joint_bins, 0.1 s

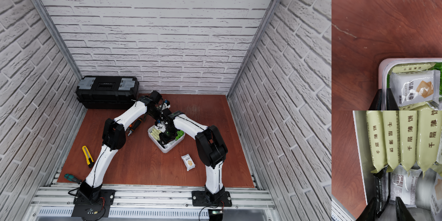R joints 33 112 84 -58 -19 -6, 289 -53 61, -13 31 -94, 62 -72 -33, 27. L joints -31 146 137 -60 17 12, 462 -37 60, 12 -43 -89, -73 -65 21, 10. Camera -114 -57 900, 61 0 -79, 1 -100 1

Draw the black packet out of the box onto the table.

129 128 127 129 128 129 74 128 128 127 128 128 128 8
